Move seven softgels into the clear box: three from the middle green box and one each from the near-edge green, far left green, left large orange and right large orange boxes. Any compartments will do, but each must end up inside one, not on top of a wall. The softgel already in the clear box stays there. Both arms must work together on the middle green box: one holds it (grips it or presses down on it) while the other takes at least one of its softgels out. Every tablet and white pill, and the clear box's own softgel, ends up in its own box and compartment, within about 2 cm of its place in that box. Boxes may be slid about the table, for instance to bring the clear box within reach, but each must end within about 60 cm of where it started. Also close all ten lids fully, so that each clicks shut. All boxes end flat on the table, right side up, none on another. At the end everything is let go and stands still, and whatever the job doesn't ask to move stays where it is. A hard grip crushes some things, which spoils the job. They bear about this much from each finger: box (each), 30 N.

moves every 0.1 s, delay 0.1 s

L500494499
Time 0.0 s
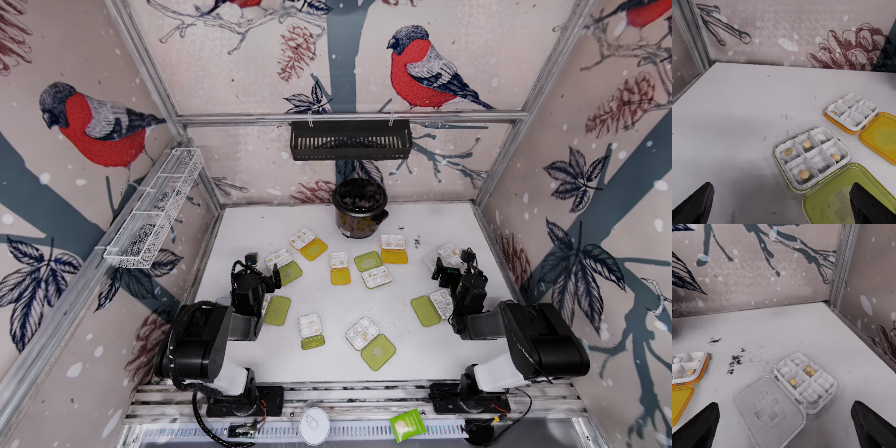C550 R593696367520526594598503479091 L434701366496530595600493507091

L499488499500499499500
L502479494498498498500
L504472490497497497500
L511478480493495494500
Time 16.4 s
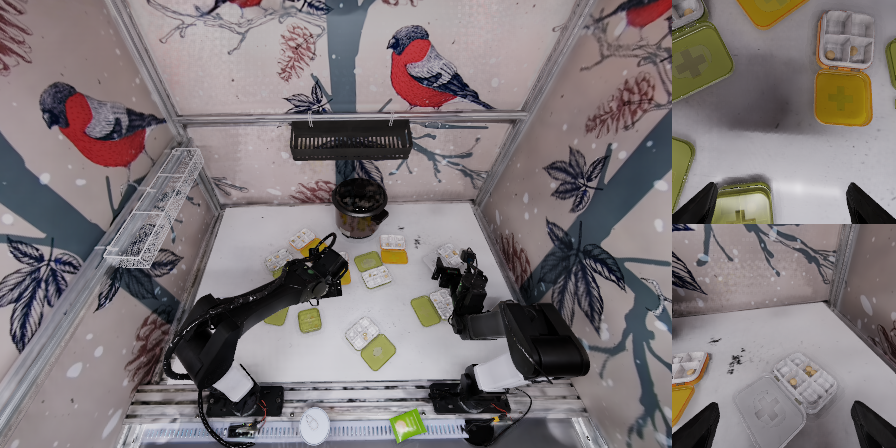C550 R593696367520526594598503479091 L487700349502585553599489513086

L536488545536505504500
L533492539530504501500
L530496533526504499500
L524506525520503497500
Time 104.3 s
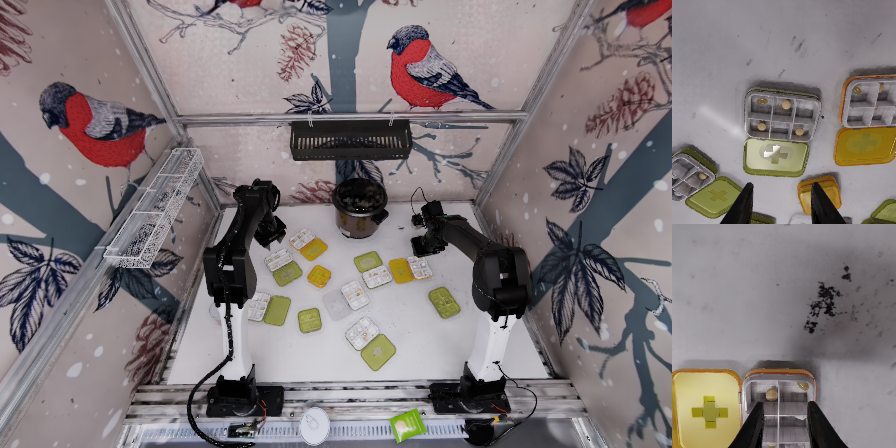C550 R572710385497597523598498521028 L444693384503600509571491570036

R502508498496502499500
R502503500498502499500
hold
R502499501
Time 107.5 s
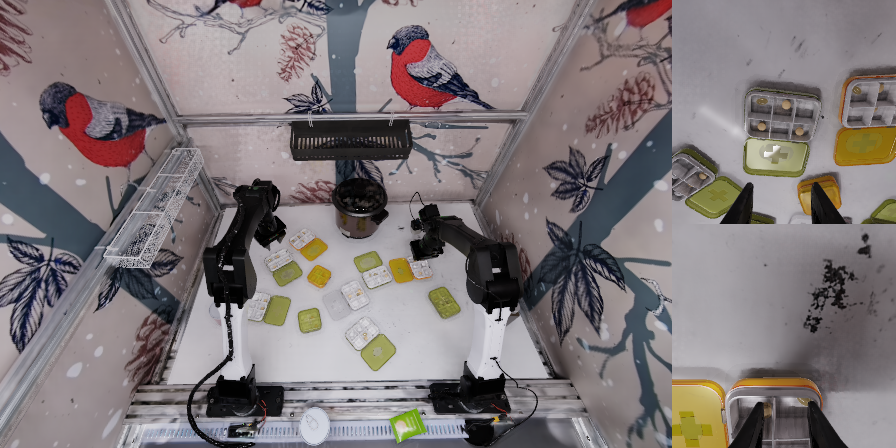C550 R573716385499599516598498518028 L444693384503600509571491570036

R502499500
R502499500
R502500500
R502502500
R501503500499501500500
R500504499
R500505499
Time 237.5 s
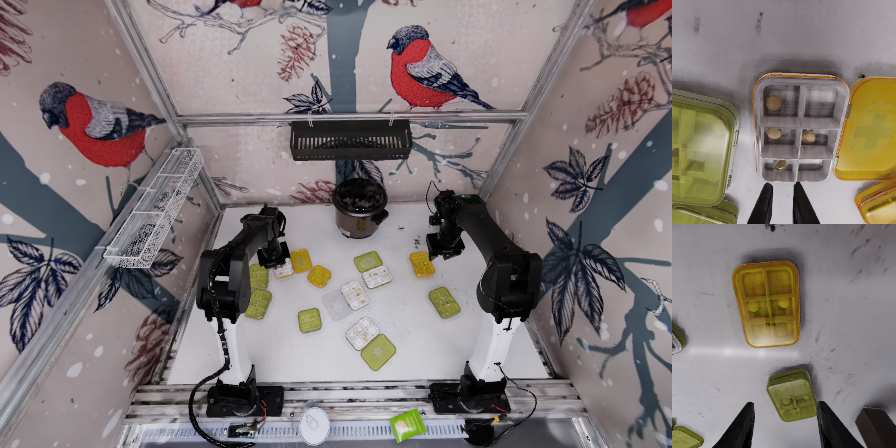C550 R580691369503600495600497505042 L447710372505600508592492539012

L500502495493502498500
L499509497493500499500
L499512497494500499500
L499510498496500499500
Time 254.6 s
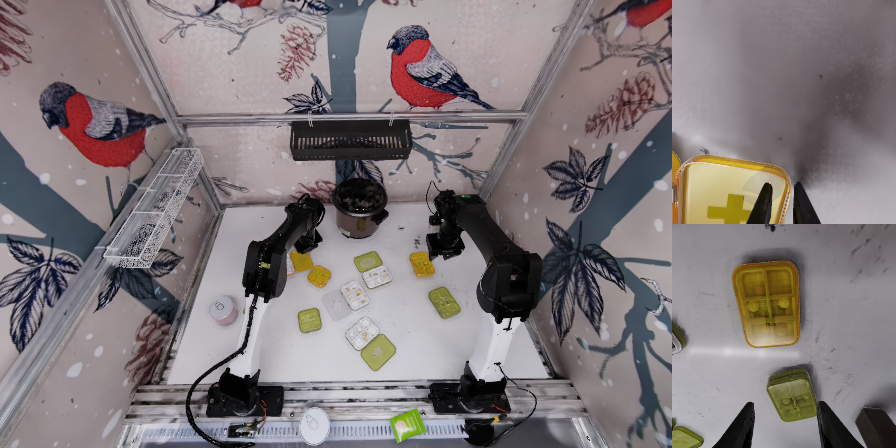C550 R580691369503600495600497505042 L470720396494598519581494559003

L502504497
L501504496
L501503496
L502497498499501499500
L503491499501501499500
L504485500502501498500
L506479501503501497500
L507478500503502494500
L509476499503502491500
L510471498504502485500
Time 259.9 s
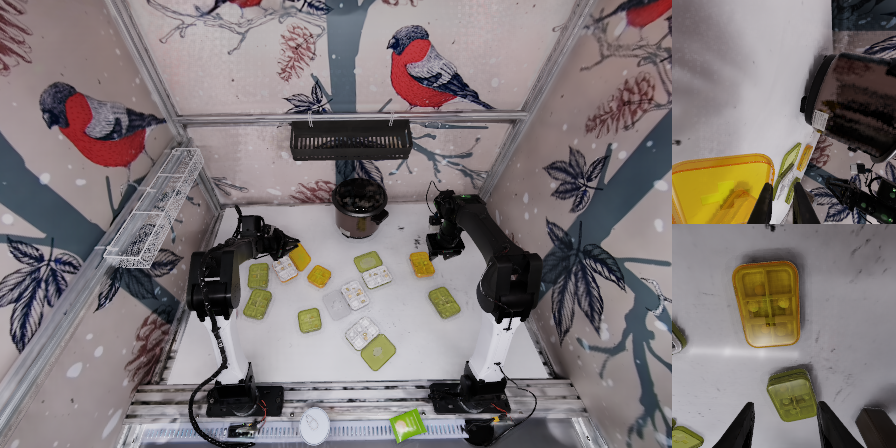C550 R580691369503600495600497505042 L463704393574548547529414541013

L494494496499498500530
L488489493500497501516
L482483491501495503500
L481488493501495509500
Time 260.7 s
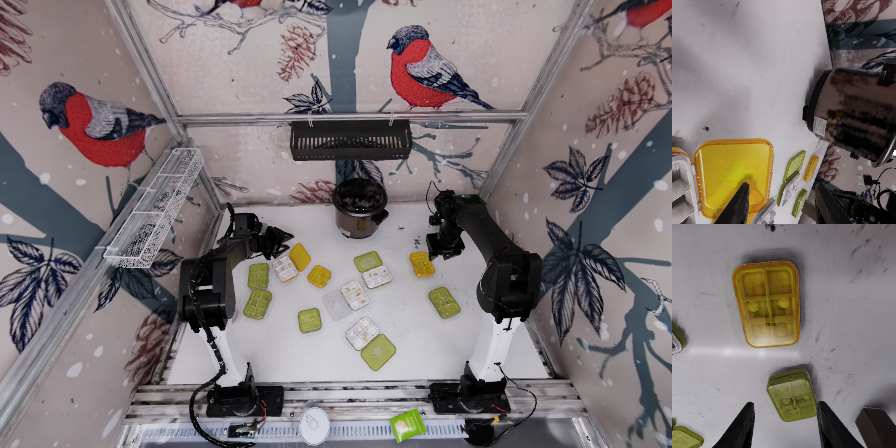C550 R580691369503600495600497505042 L456700391561559553541420543042

L499499496496501543500
L498496494496502545500
L495497491494501546500
L493499489492501546500
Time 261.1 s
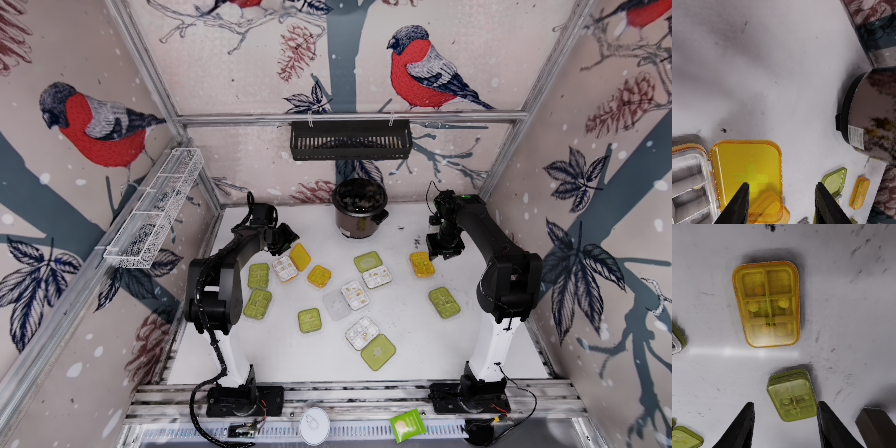C550 R580691369503600495600497505042 L461698391535579551570442542042

L493500489490501547500
L494503489488502547500
L494512488486501547500
L493518484483501546500
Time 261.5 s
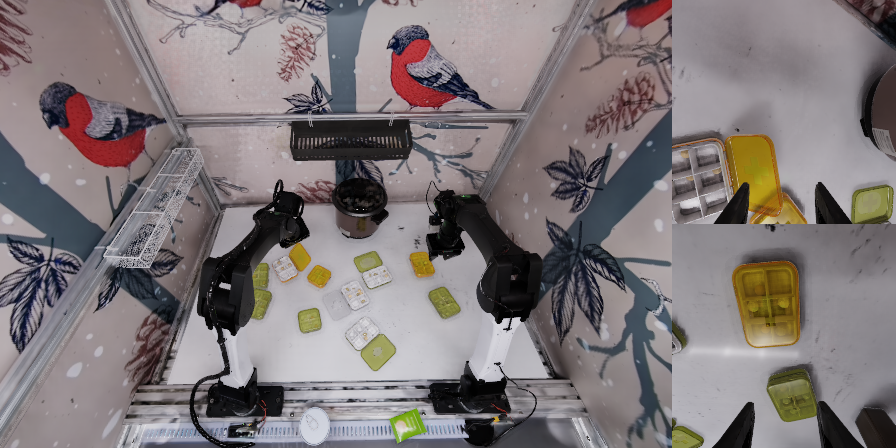C550 R580691369503600495600497505042 L466693391504587549588474540042

L493518483482501545500
L493515483482502540500
L493513483483502535500
L492513481484502526500
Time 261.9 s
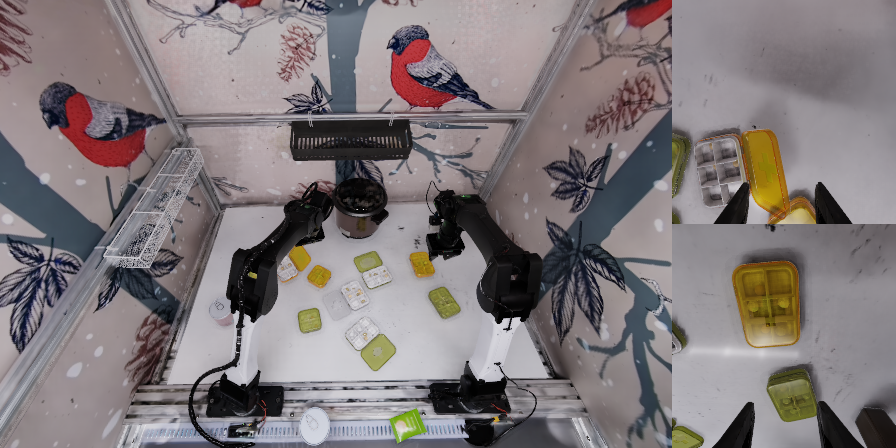C550 R580691369503600495600497505042 L471695390476588540592509537042

L491512482485502520500
L489510484488500514500
L489509488491500511500
L490509491493500509500
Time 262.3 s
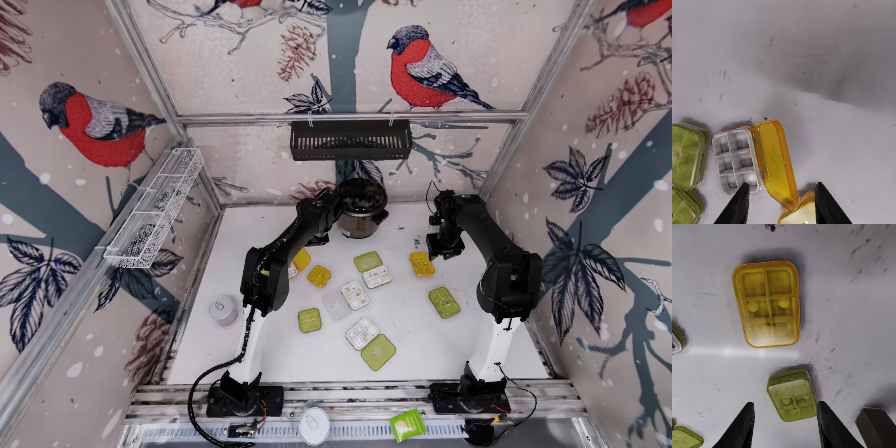C550 R580691369503600495600497505042 L471696388467588533591521535042

L492509493494500508500
L493509494495500508500
L494509494495500507500
L495508495495500506500
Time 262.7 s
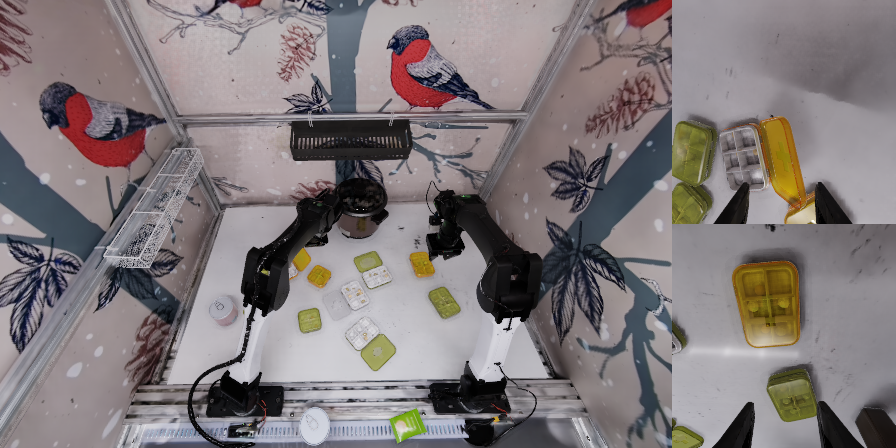C550 R580691369503600495600497505042 L470697387464588531591525534042

L497505496497500504500
L498501498
hold
hold
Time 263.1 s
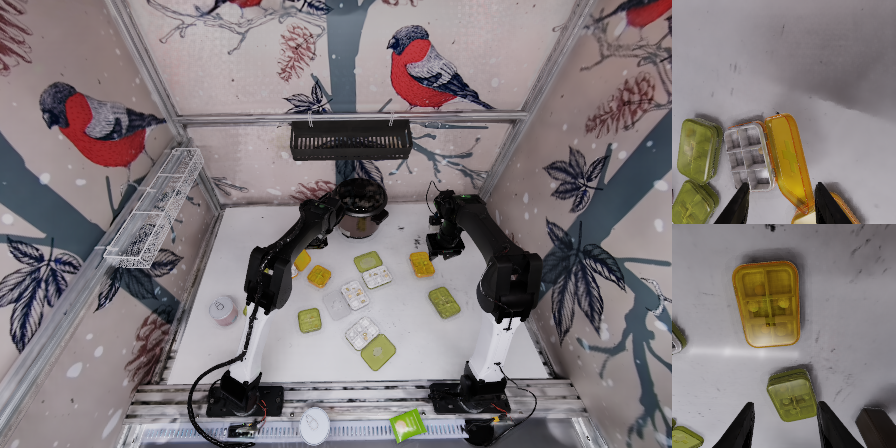C550 R580691369503600495600497505042 L469698386461587529590529533042

hold
hold
L502502501501495498500
L503504501503489496500
L505508503503483496500
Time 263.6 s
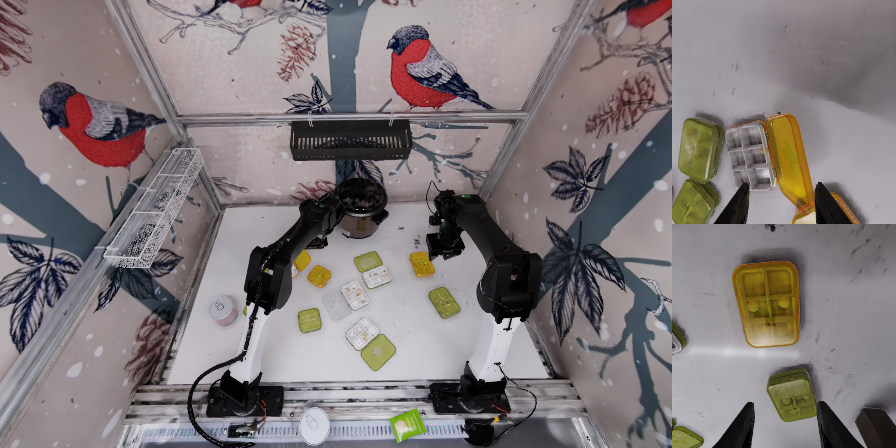C550 R580691369503600495600497505042 L469698386460587529589528537042

L505514504502479496500
L504518502499482497500
L500520496496487499500
L495521490493492501500
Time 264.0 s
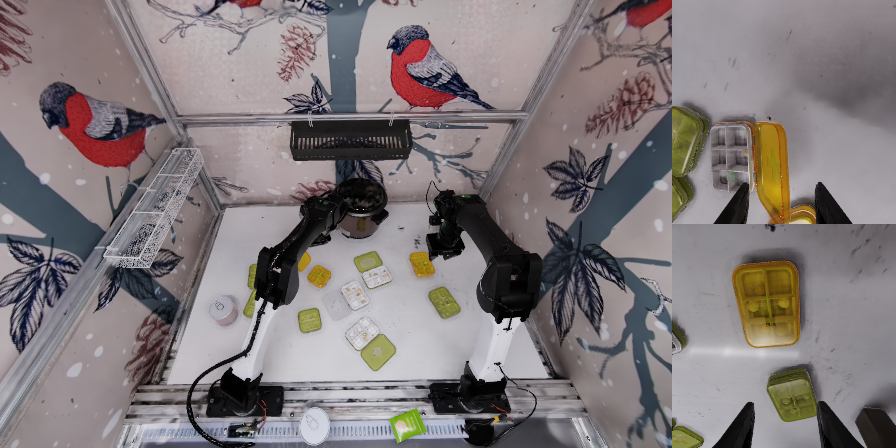C550 R580691369503600495600497505042 L471702390458587525582525552042

L493522489492494501500
L492524490491496502500
L491527491491496502500
L491522491492497501500
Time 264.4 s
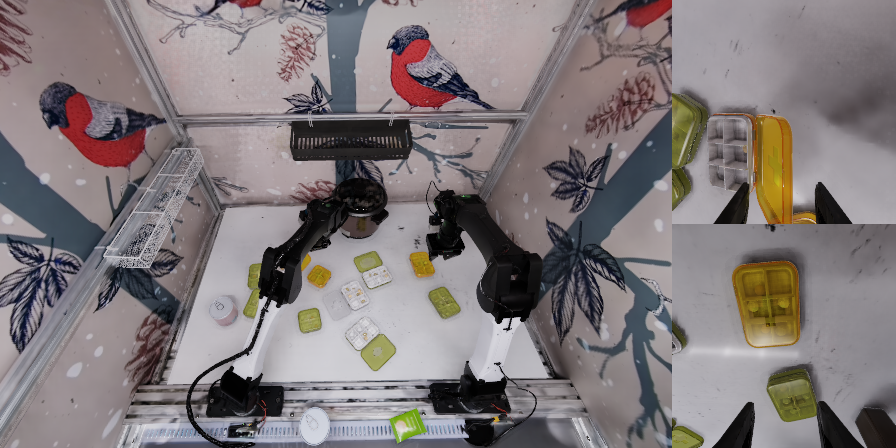C550 R580691369503600495600497505042 L470707387454587518579531553042

L491515491493497501500
L488505490494497500500
L486500489495497500500
L484496488496497499500
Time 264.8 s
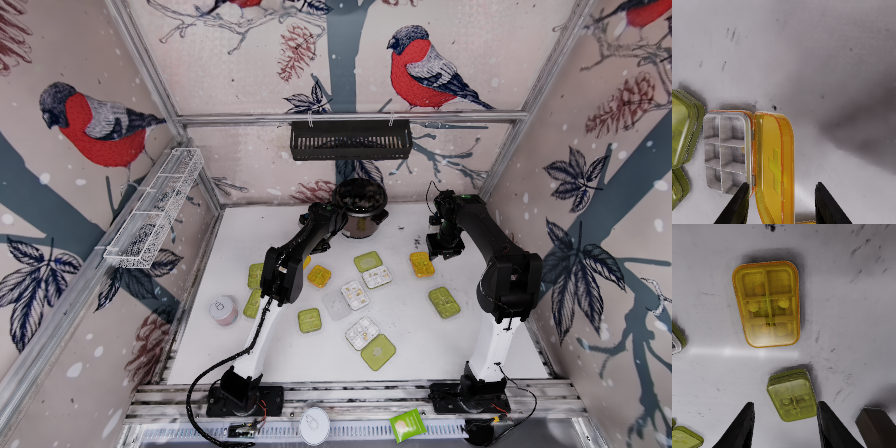C550 R580691369503600495600497505042 L468710386452587514578535552042

L485488489498497498500
L487477493501497497500
L490471497504497496500
L488472495503497496500
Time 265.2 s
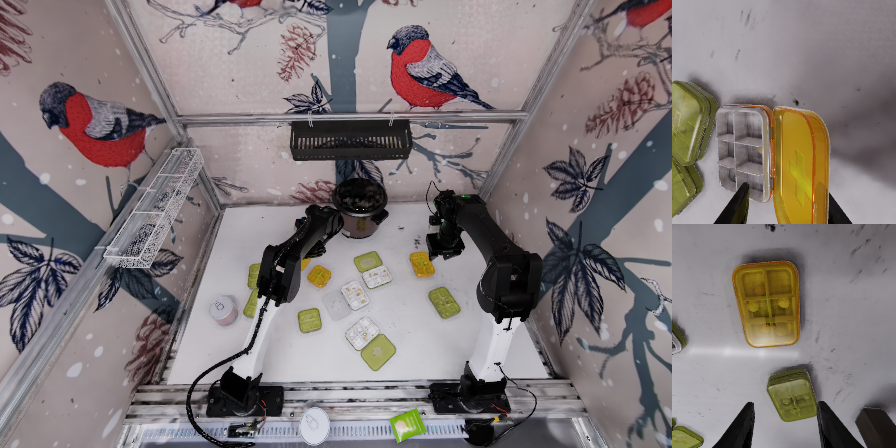C550 R580691369503600495600497505042 L465709383450586511576537553042

L486476491501496497500
L483479489500496498500
L481481488499496498500
L480483486498495498500
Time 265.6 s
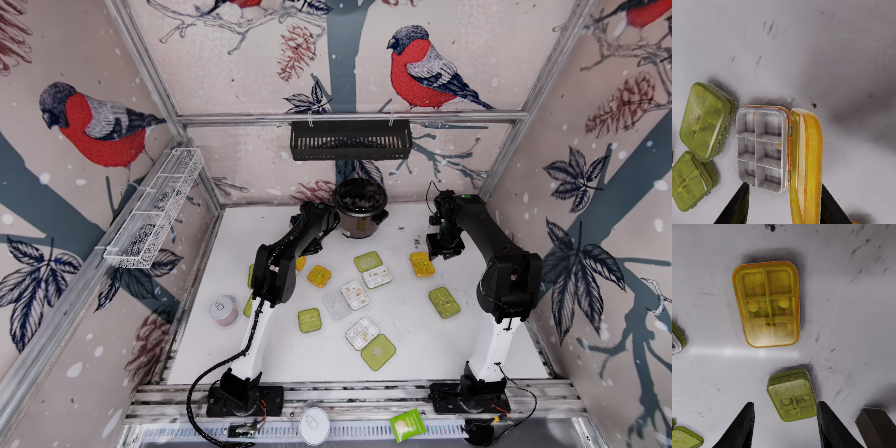C550 R580691369503600495600497505042 L461705381450586510575537554042

L479484486498495498500
L482486487498496499500
L485488488498496499500
L491490491498497498500
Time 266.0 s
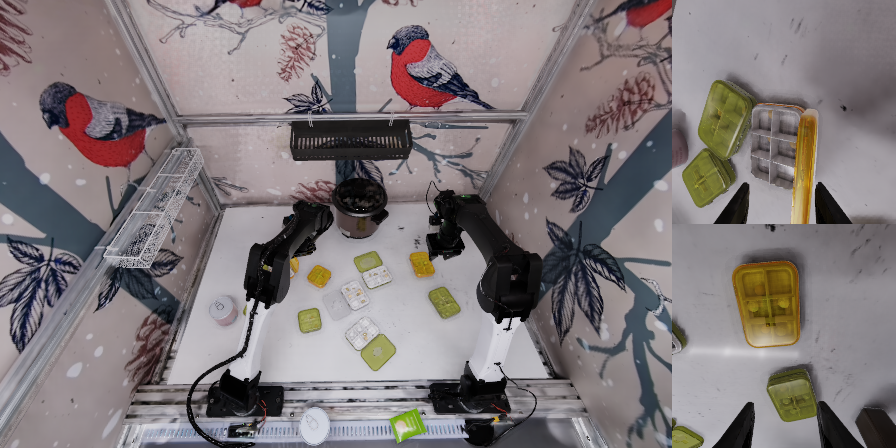C550 R580691369503600495600497505042 L456704378449586507573539556042

L493490493499498498500
L494490493
L494490493
L494490494
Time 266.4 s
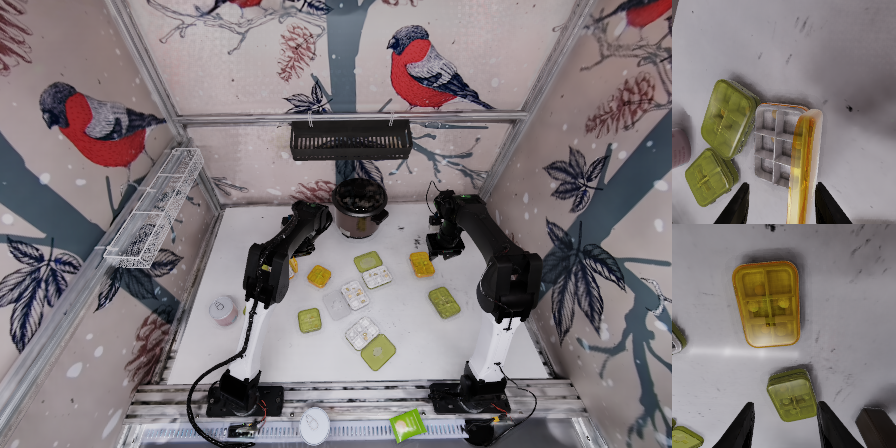C550 R580691369503600495600497505042 L456704378449586506573539556042

L495490494
L496491495
L498494496
L500499497
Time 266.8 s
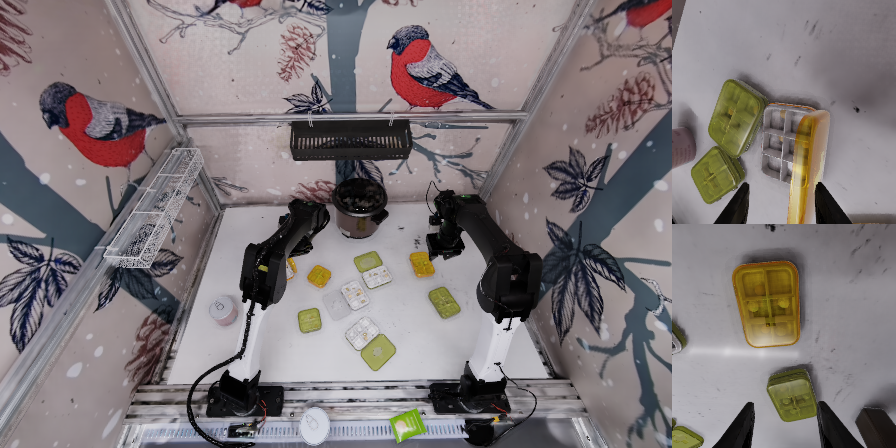C550 R580691369503600495600497505042 L454700377450587506572538558042

L501503498
L501503499
L501503500
L501502500
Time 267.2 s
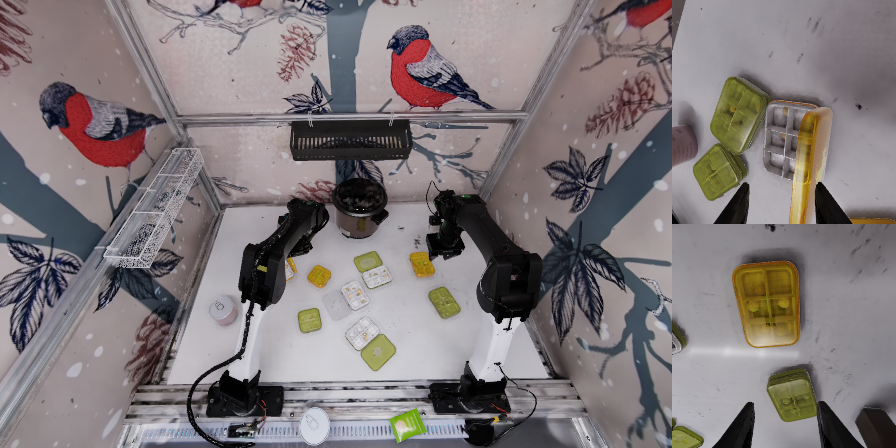C550 R580691369503600495600497505042 L454700376451587505573538558042

L500502501
L500502501
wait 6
L497502499499500501500
L493503497498500501500
L484504493497500501500
L476506488496499501500
L473505488497497501500
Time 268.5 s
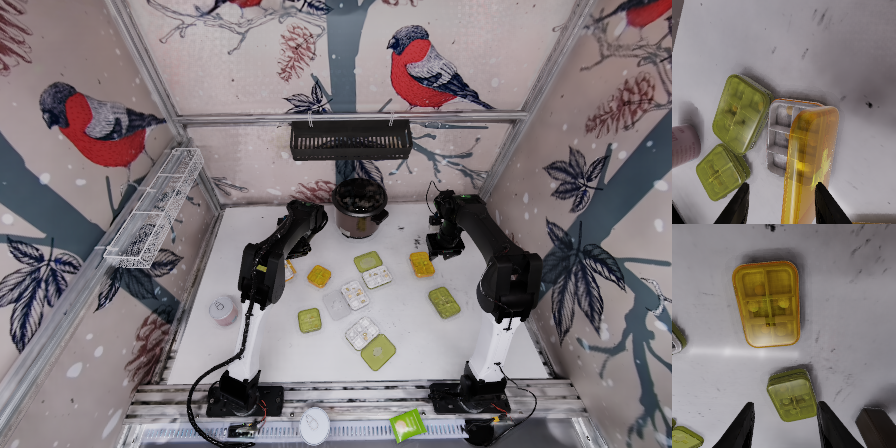C550 R580691369503600495600497505042 L451704373449586499572543555042

L475501492500496500500
L481501496500496500500
L485506496499497501500
L489510497498498501500
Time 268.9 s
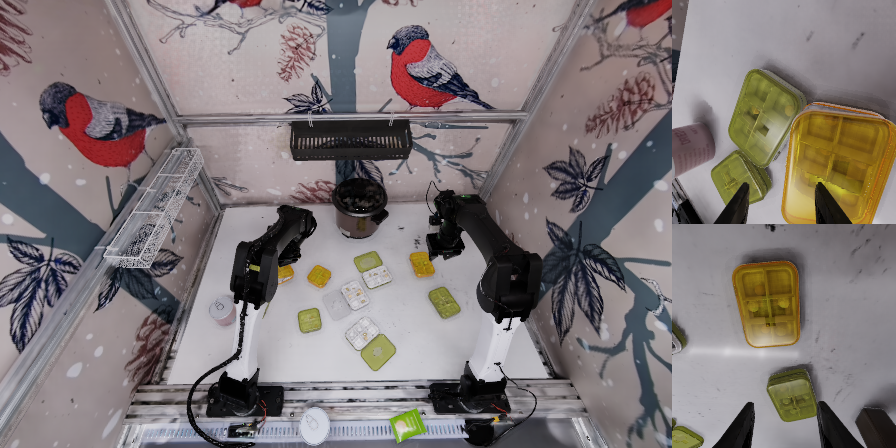C550 R580691369503600495600497505042 L443706370448585492568547556042

L491516497497498502500
L494518499497499502500
L496521500496499502500
L496522500496499502500
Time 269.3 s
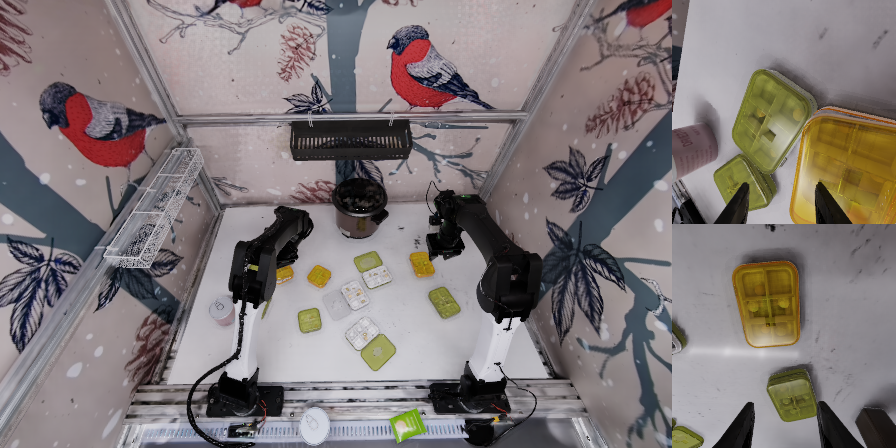C550 R580691369503600495600497505042 L441708369448585489567549555042

L497521500496499502500
L497515501
L498509502
L498509502
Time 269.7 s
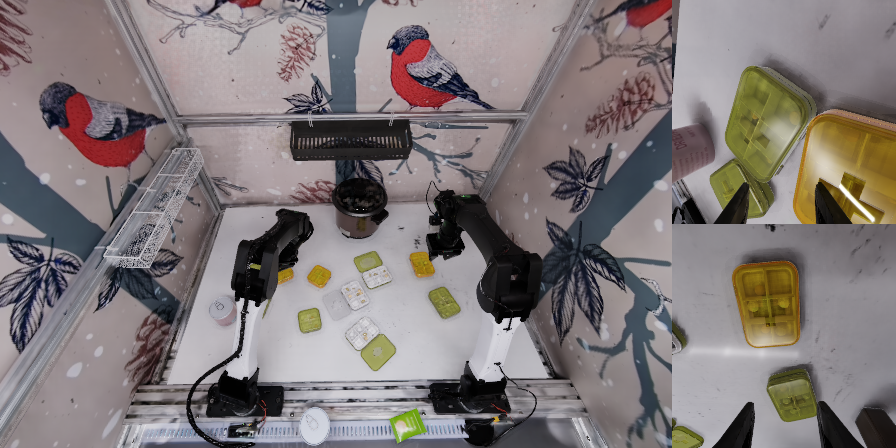C550 R580691369503600495600497505042 L441711369447584486567551554042

L498509502
L499509502
L499509502
L499509502
L499509502
L499508502
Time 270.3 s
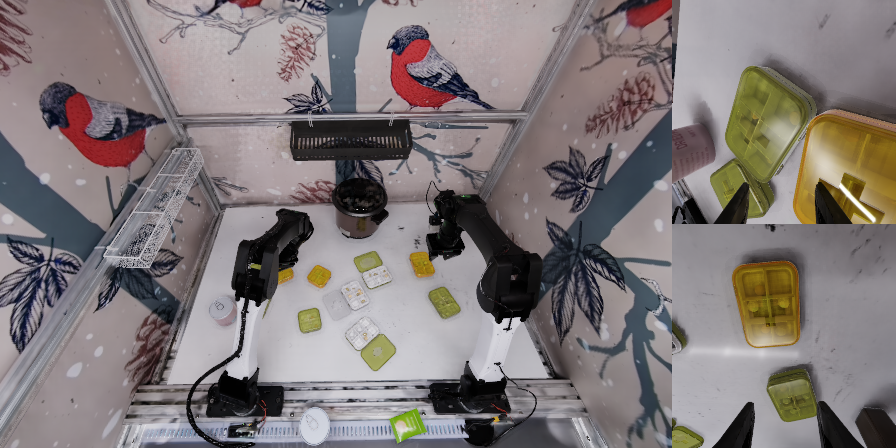C550 R580691369503600495600497505042 L441711369447583486567552554042

L499508502
L499508502
L499508502
L499508502
L499503502501500500500
L499498501502501500500
L503489499503503498485
L506479496504505497485
L516476487501510493491
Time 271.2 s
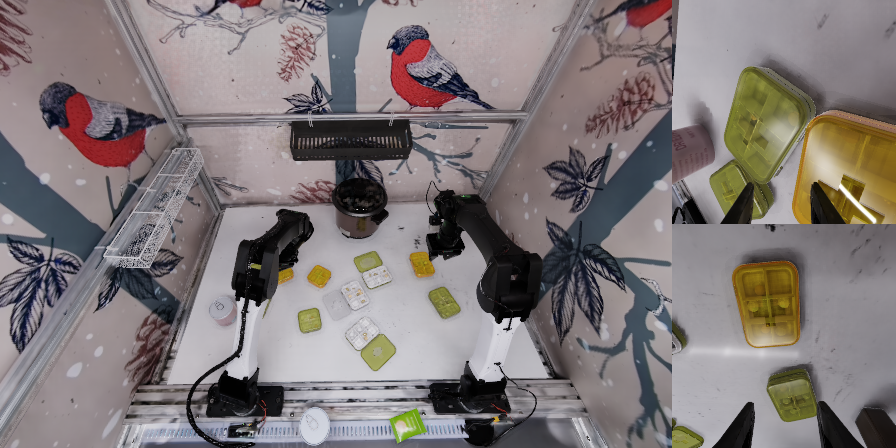C550 R580691369503600495600497505042 L441712368446583486567552552028

L526471481499514489500
L540473471496520484500
L552477464493525480500
L560482456491529478500
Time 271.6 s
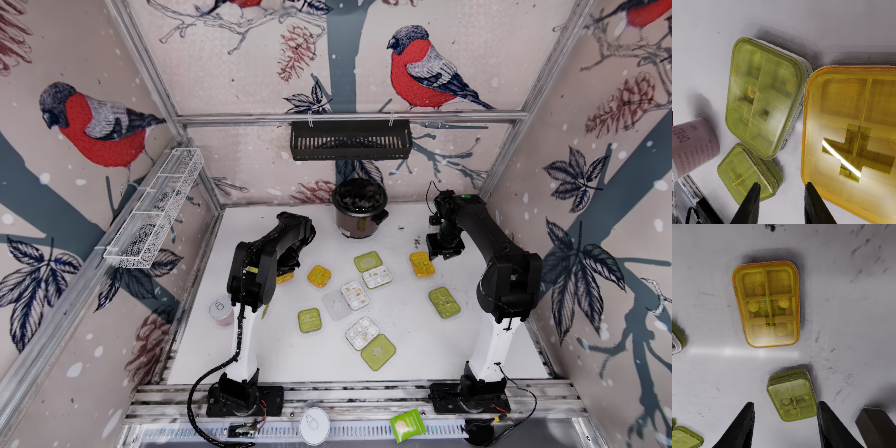C550 R580691369503600495600497505042 L447709360453587487579548538028

L563484453491531476500
L563485451492532476500
L563485450493533476500
L563485451494534476500
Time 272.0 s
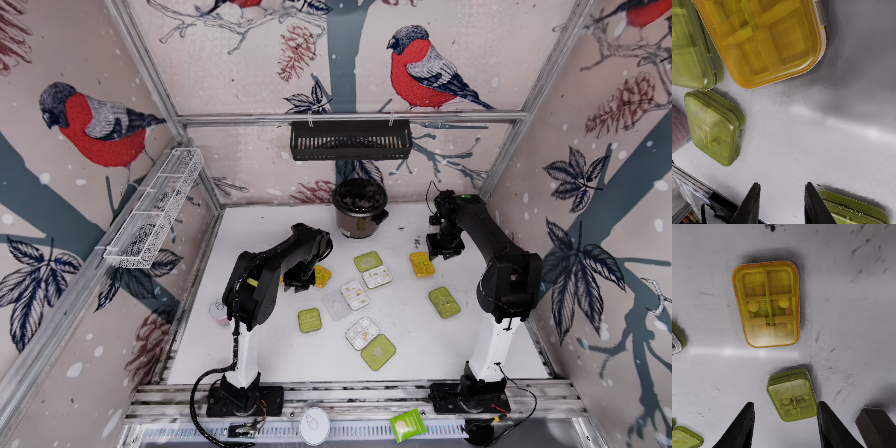C550 R580691369503600495600497505042 L464707344466593489594535505028

L563486450495534476500
L562487450496534477500
L561487450497534477500
L561487450498534478500
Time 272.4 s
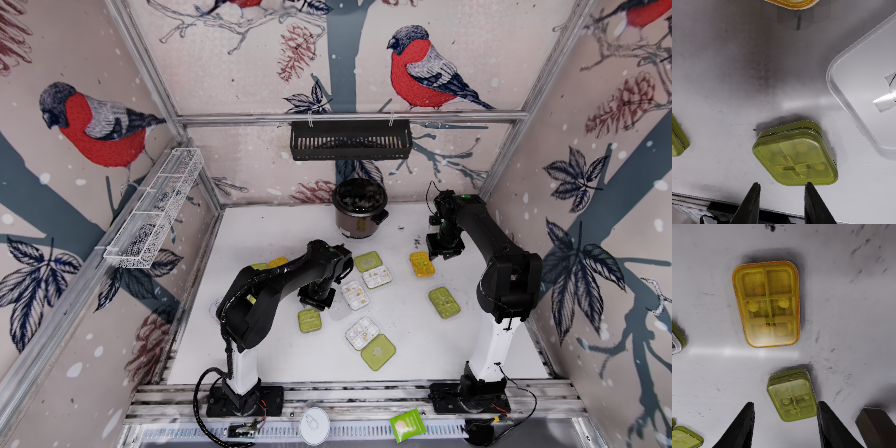C550 R580691369503600495600497505042 L482707329480598491594517470028

L560487450499534478500
L555487455501531479500
L551488459502529480500
L540488469502522483500
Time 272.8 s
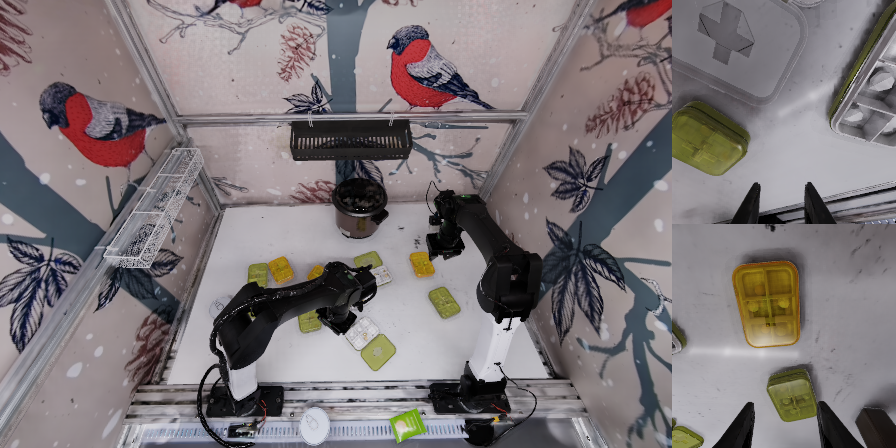C550 R580691369503600495600497505042 L497707315492599494580503440028

L533488476502517486500
L522491485502510489500
L515494490502506491500
L509494493501504492500
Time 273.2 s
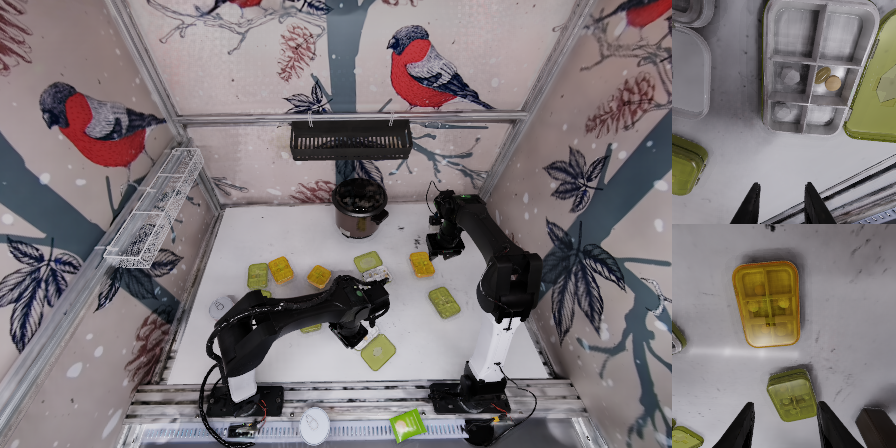C550 R580691369503600495600497505042 L503708310498600496572499431028

L508491494501503493500
L508489495501503493500
L507488495501503493500
L507488494501503493500
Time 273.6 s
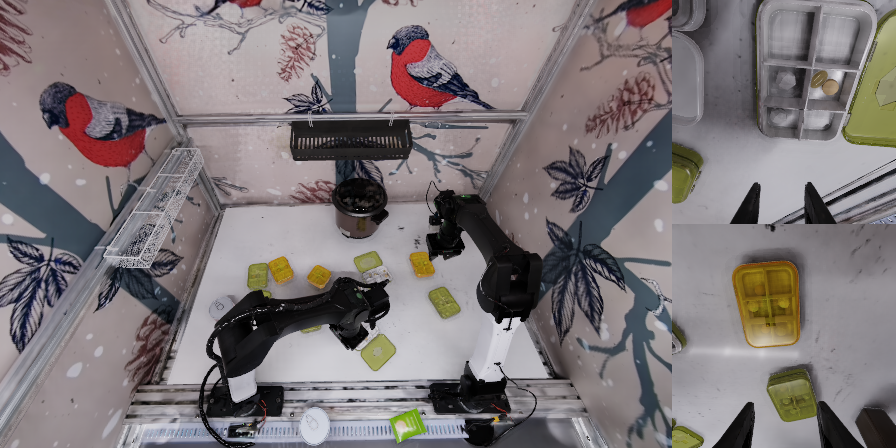C550 R580691369503600495600497505042 L504709310499600496572498431028

L506488494501503494500
L505488495501502494500
L504491497500502496500
L502496498
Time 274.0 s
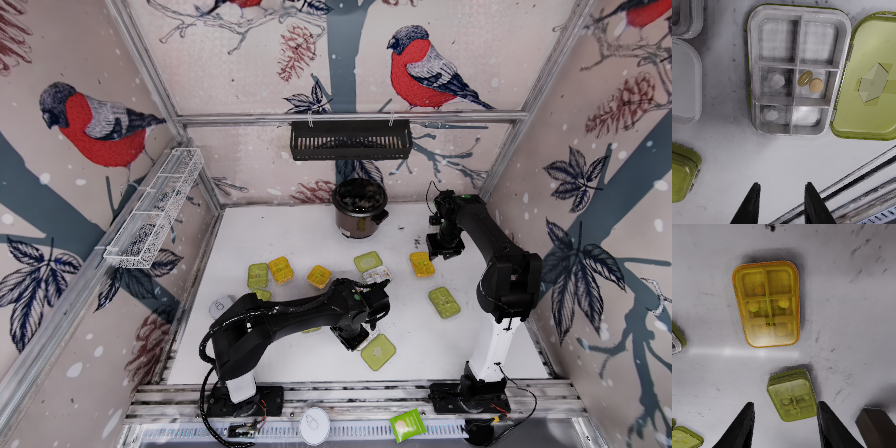C550 R580691369503600495600497505042 L505706309504600497570496429028

hold
hold
hold
hold
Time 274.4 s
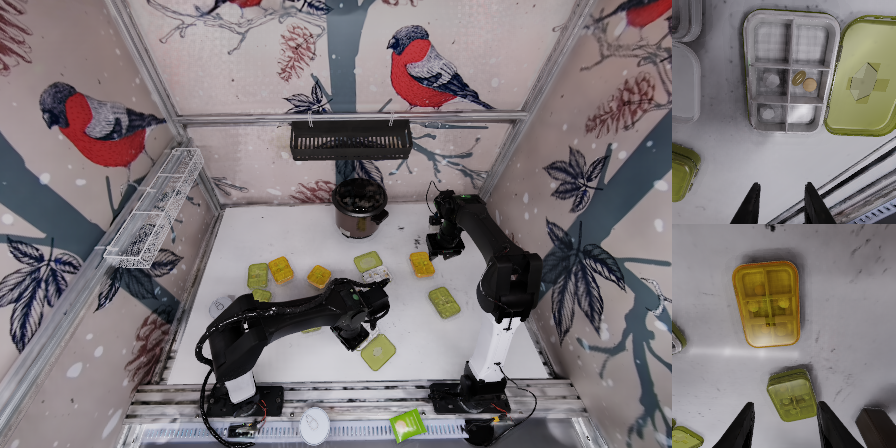C550 R580691369503600495600497505042 L505706309504600497570495429028

L505501503502500500509
L510501505504499499509
L526502509508500497506
L541502514511501494500
L546504516512500493500
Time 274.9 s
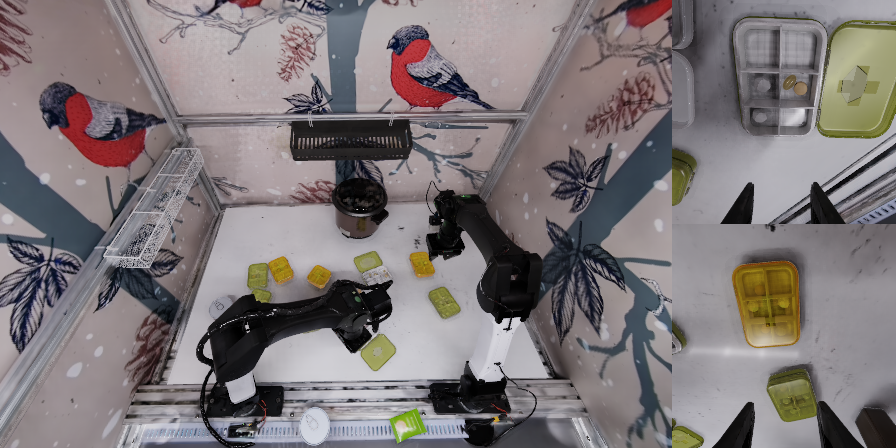C550 R580691369503600495600497505042 L510706308507600500567495426036

L544505517512500493500
L529510514508498495500
L519515512506498497500
L511518510504497500500
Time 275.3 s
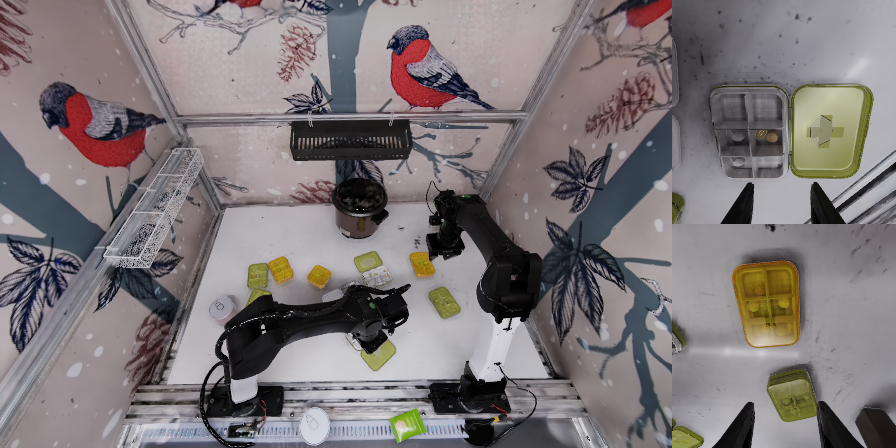C550 R580691369503600495600497505042 L520708310513599506565496424036

L506520508502497502500
L503519506501497503500
L502516506501497503500
L502510506502497502500
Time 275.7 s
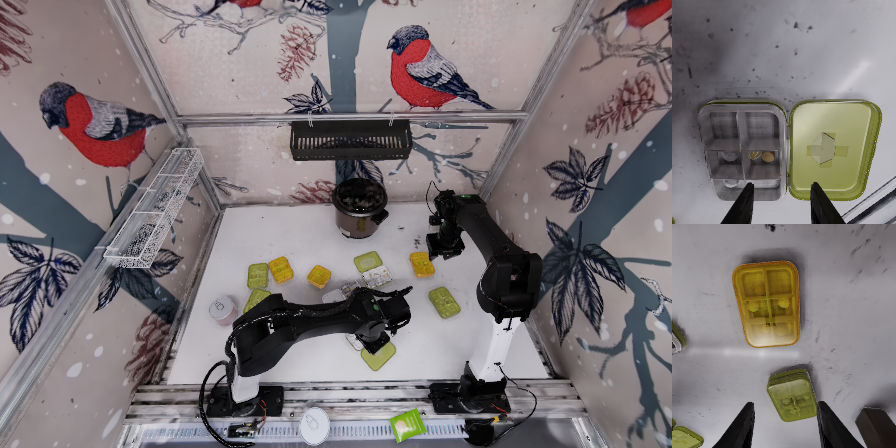C550 R580691369503600495600497505042 L521712311511599506565497424036

L501507505502497502500
L501506506502497501500
L502505506502497501500
L502505506502497501500
L501505505502497501500
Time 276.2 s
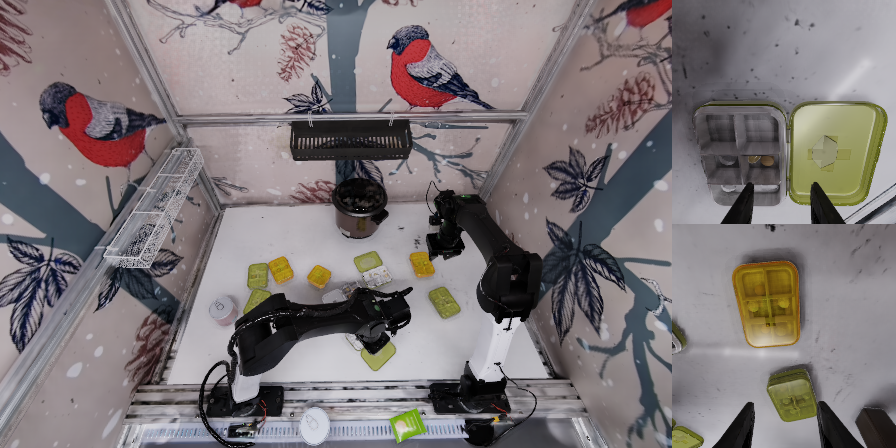C550 R580691369503600495600497505042 L521713311510599506566498425036

L502504505502498501500
L502501504
L502499503
L502498502
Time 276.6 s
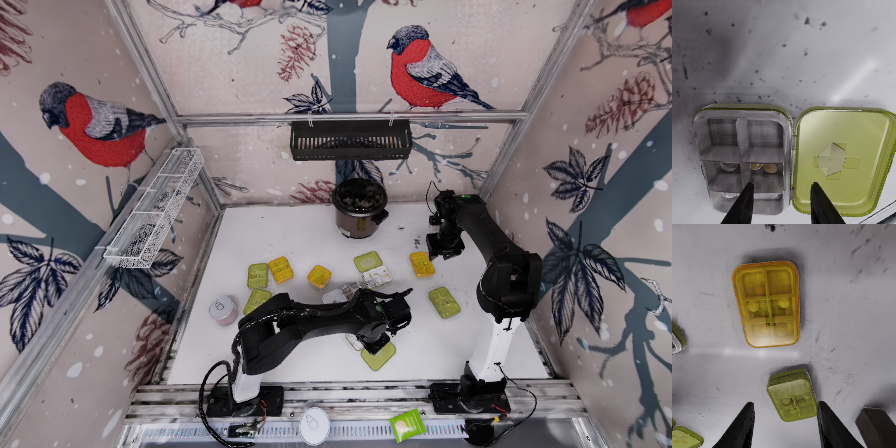C550 R580691369503600495600497505042 L521714312509599508567500426036

L502498501
hold
hold
hold
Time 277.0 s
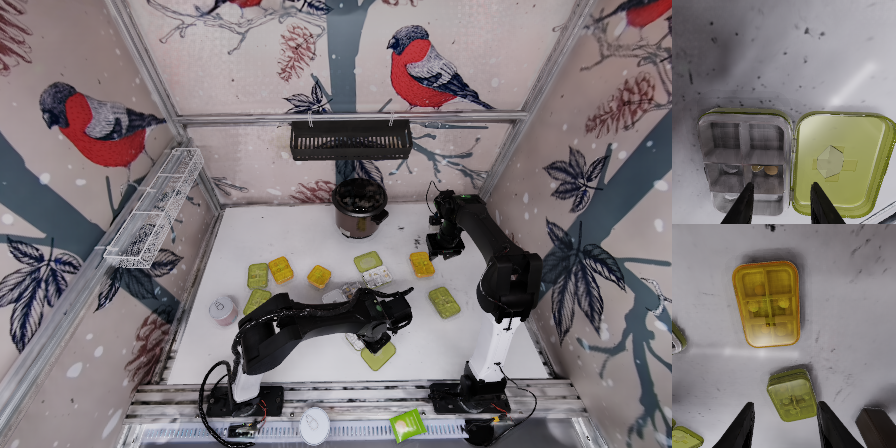C550 R580691369503600495600497505042 L522714312510599508567500426036

hold
L499503500
L499505500
L499508501499500502500
L499511501498500503500
L499511501498500503500
L499509501498500503500
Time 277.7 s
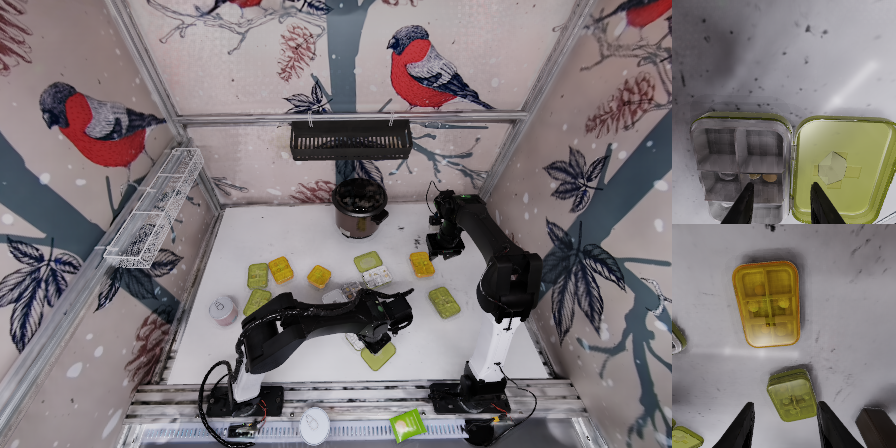C550 R580691369503600495600497505042 L522717312507599507567501426036

L499504500
hold
L497500499
L497500499
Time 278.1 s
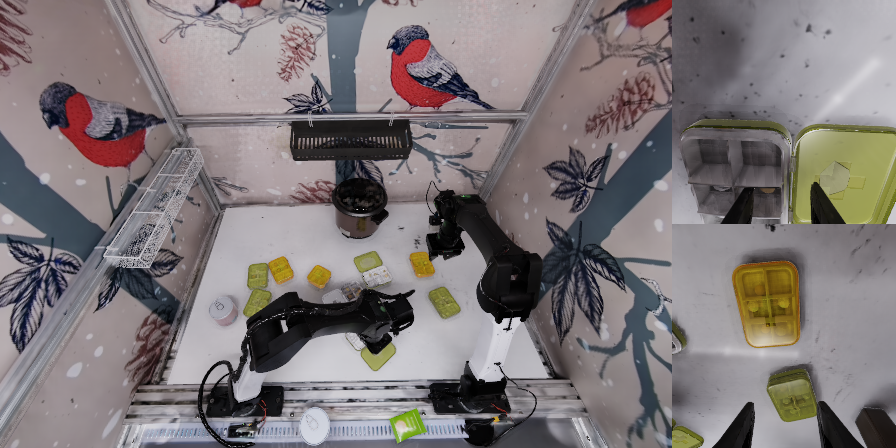C550 R580691369503600495600497505042 L522718312507600507567501426036

L497500499
L497500499
L498500499
hold
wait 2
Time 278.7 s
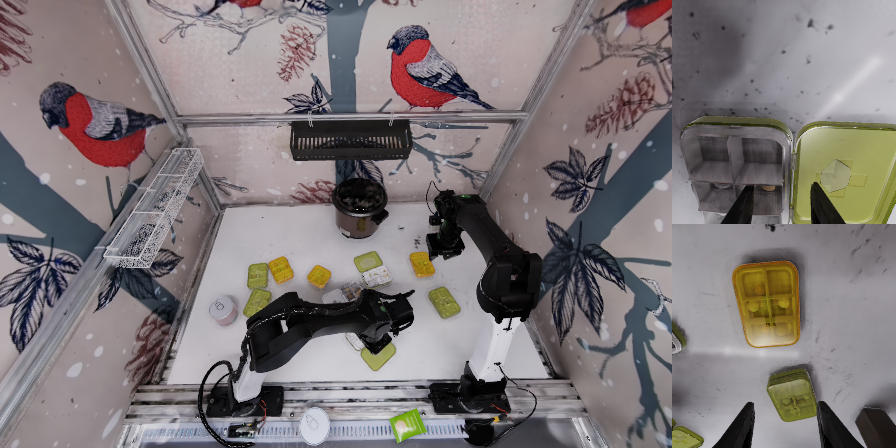C550 R580691369503600495600497505042 L522718312506600507567501426036

hold
L498500501
L497500503500499499500
L496500505
L495499505500498500500
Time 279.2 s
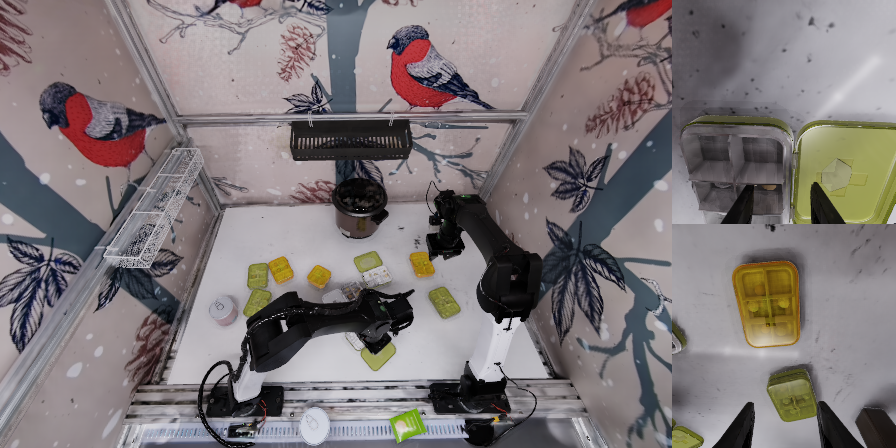C550 R580691369503600495600497505042 L522718313506600506567501426036

L496499503
L497499501
L497499500
L498499500
